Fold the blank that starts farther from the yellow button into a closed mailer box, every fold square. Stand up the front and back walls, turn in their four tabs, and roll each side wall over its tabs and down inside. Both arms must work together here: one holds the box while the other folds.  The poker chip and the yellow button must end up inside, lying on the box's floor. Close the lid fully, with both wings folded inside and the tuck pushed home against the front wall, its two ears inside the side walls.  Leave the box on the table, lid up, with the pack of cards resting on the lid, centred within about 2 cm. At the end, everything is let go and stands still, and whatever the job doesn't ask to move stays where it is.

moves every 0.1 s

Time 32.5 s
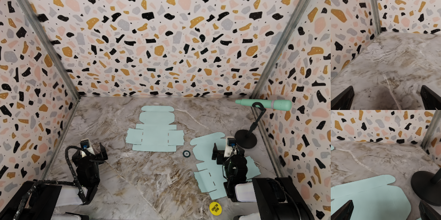C549 R575696362508527596600493493093 L411694358462524590593509536092

R497506504495500499460 L509502504498507502460
R493513508490499499460 L518503509495514504460
R491517512487499498460 L527503513493520506460
R490520513485499498460 L532501516493523507478
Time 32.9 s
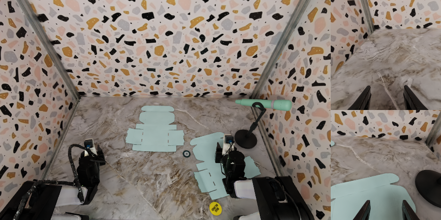C549 R573699365506533594600492496035 L415696359472528592596514525039

R487517516486499498469 L535495519495525507488
R483511520487498498489 L536491519497526507500
R480504524489497498500 L536491517497526507500
R479501525490497498500 L536491516497527507500
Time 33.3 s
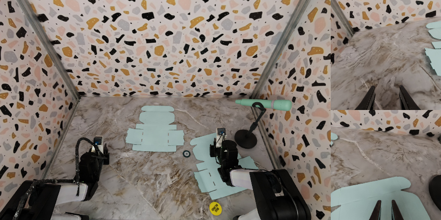C549 R568700372503542591600490501014 L423697363489533594598520504032

R477503525488497498500 L533490514498525506500
R474505526487497497500 L530489512499523506500
R474505526486497497500 L526490509499520505500
R473506524485496497500 L524490509499519505500
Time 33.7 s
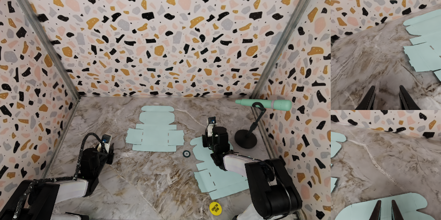C549 R558698384497551586599489510014 L433698365510538592595525479032

R472508522484496497500 L524489509500519505500
R474509517485496497500 L521488508500517504500
R471510515483496497500 L522490507500518505500
R469511514482495497500 L523491507499519505500
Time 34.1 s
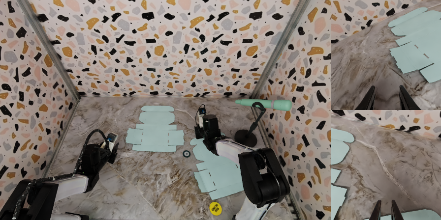C549 R548697393494561579598488517014 L439698367523542588589528463032

R474510511484496498500 L519492506500517504500
R471511507483495498500 L521493506499519504500
R469514504481494497500 L523497504497520505500
R474512503484495498500 L519497504498517504500
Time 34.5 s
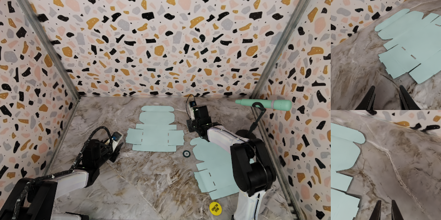C549 R538697400490570571596489524014 L445697368536545582580531448032

R470512500483494498500 L521498502498518504500
R468514496481494497500 L523500500497521505500
R475512497485496497500 L519499501498517504500
R470513492483495497500 L521497501498519504500
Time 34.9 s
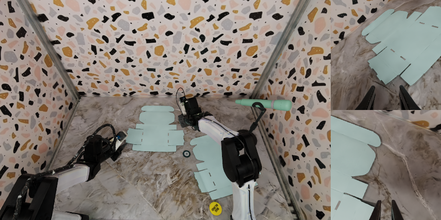C549 R528698403486578561594491532014 L450698368546550574569532435032

R470516487480494496500 L524499498497520504500
R463515488479493496500 L528501497496524505500
R459517482477492496500 L529501495495525505500
R461521471475492495500 L530503492495526506500
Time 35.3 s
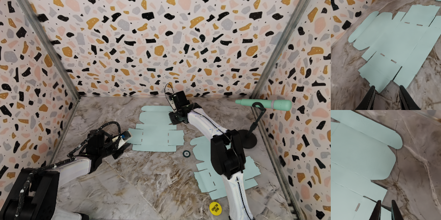C549 R515699405483586549591495541014 L456698368555556562554533423032

R464523466473493494500 L531504489494527506500
R480521467478496494500 L523503490495521504500
R485515478486497496500 L522504488495521503500
R488509488492498498500 L522504487495521503500
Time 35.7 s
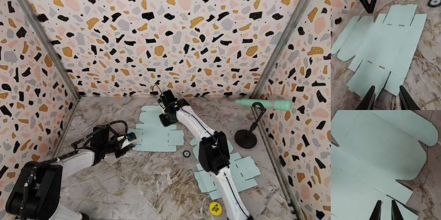C549 R504702400482592535588499547014 L461700367561561550538532413032

R489503497497499500500 L520503489496518502500
R495504497 L522502488495520502500
R502508492496501498500 L522503486495521503500
R503508493496501498500 L520501488495518502500
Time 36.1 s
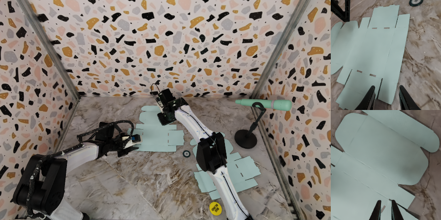C549 R502701402480591536588500548014 L467701365566567535519530407032

R503508493496501498500 L519502486495517501500
R503508493496501498500 L516502485495516501500
R503507494496501498500 L516502487495515501500
R502506495497500499500 L515501488495514500500
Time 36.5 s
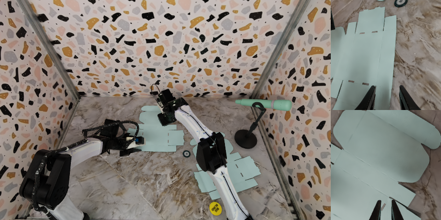C549 R502702401481592534588500548014 L471703363567570525506528404032

R501505497 L512499489496510499500
L510497493497508498500
L511496496498506497500
L512494500499505497500
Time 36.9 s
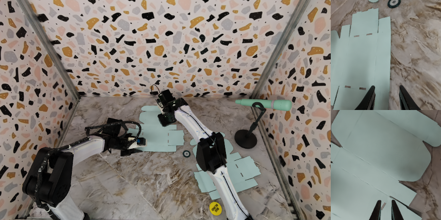C549 R503703400482593533588500548014 L472703362567571521501527404032

L512494501499505497500
L510494499499504497500
L507495498498504497500
L506496497498503497500
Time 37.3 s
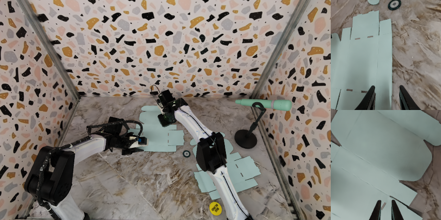C549 R503704400482593532588501548014 L474703363567571520499528404032

L506496497498503497500
L506496497498503497500
L506496497498503497500
L504497497499502498500
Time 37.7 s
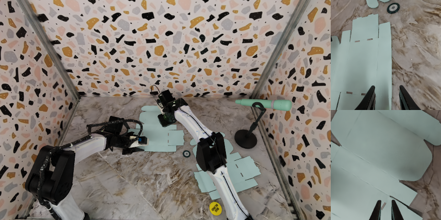C549 R503704400482593532588501548014 L475702362569570518498527404032

L502499497
hold
hold
hold
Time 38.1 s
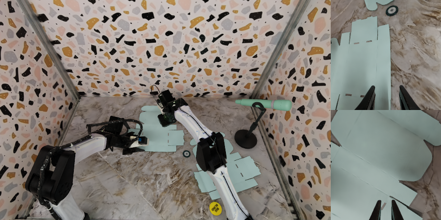C549 R503704400482593533588501548014 L475702362570570517497526404032

R496508506 L500506505502501500500
R493518511501500501500 L500512510503501499500
R490527515503500501500 L498523514503502499500
R490531516503500502500 L496530517503502499500
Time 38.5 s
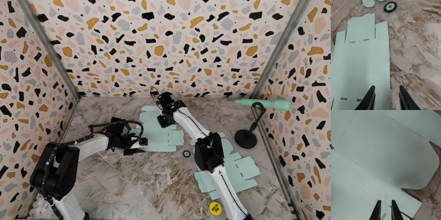C549 R501710403482593533588501548014 L476707362570570515495525403032

R493524510504500502500 L496530517504501500500
R496519504503500502500 L495527518504499499500
R501514496501500500500 L495519516504498499500
R500500500500500500500 L500500500500500500500
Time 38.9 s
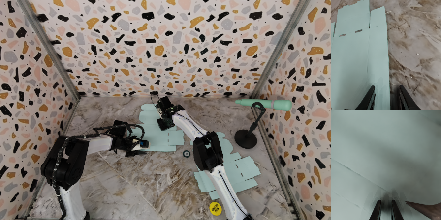C549 R501717403481592534588501548014 L476715365571569513494525403032

R500500500 L500500500500500500500
hold
L497500501
L497500501
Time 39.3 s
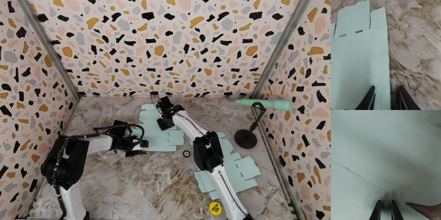C549 R501717404481592534588501548014 L476715365571569513494525403032

L498500500
R500500500500500500500 L495499502500498502500
R500500500501500501500 L491497504500497503500
R501502499 L491499508502496502500
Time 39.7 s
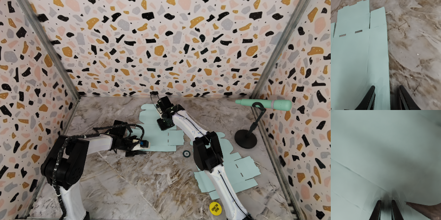C549 R501717404481592534588501548014 L476716365571569513494524403032

R502504497 L491501511504496501500
R503505495 L491505511503496502500
R504506493499500499500 L490510510501497502500
R504506493 L491510510500497503500
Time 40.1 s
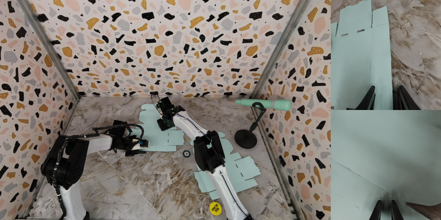C549 R501717404480591536588501548014 L476715366572568514494526404032

R504506493497500498500 L492508512500497503500
R504506493497500498500 L491505511499497503500
R504506493497500498500 L490502509499497504500
R504506493497500498500 L490497508499497504500
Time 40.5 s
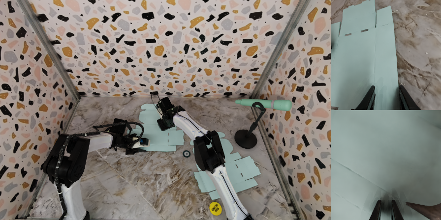C549 R501717404480591536588501548014 L476715368572568514494525403032

R504506493497500498500 L491493508499497504500
R504506493497500498500 L491492508497497503500
R504506494497500499500 L491492509495497503500
R504506494497500498500 L491494508489497503500
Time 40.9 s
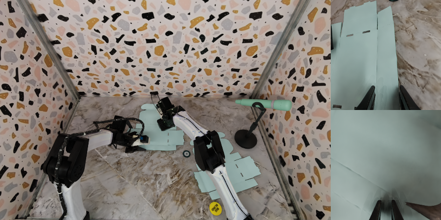C549 R501717404480591536588501548014 L476712369571570510494520402032

R504506493497500498500 L491497507484497503500
R503506493497500498500 L491503506482498502500
R504506493497500498500 L492506502480498501500
R504506493497500499500 L493507500485498501500
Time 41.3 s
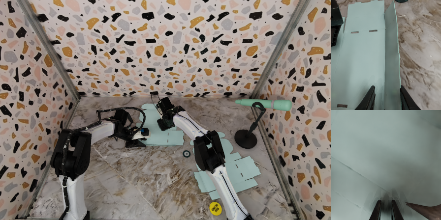C549 R501717404480591536588500548014 L476711373569572502495507400032

R504506493497500498500 L494506500490498501500
R504506494497500498500 L494504501495498500500
R504506493497500498500 L495503502497498500500
R504506493497500498500 L495503502497498500500
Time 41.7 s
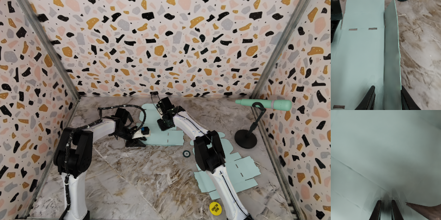C549 R501717404480591536588500548014 L475712373569573499495503400032

R504506494497500498500 L495503502497498500500
R504506494497500498500 L495503502
R504506494497500498500 L495503501
R504506494497500498500 L495502501
